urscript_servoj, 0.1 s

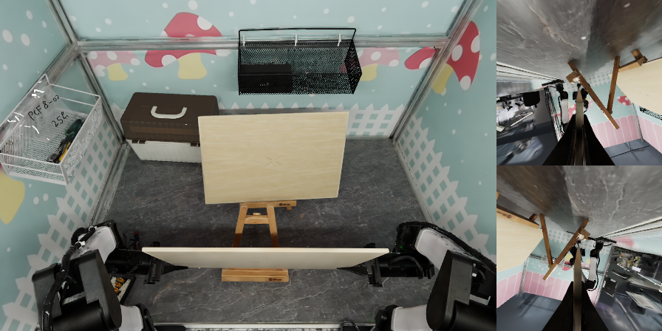R joints -22 80 35 -81 -64 36, 153 -203 135, 10 93 -35, -97 1 -25, 8. L joints 23 80 36 -77 60 -38, 160 215 121, 10 -90 -43, 97 -1 25, 8. Camera -122 44 880, 64 0 -77, 0 -100 0
servoj([-0.3835, 1.3987, 0.6146, -1.4051, -1.1235, 0.6237]) # right
rq_move(233) # right
servoj([0.3961, 1.3934, 0.6368, -1.3513, 1.0417, -0.6551]) # left
rq_move(233) # left

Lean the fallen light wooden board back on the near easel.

servoj([-0.3104, 1.4022, 0.6746, -1.3320, -1.0148, 0.9429]) # right
rq_move(254) # right
servoj([0.3255, 1.4083, 0.6920, -1.3644, 0.9788, -0.8931]) # left
rq_move(255) # left
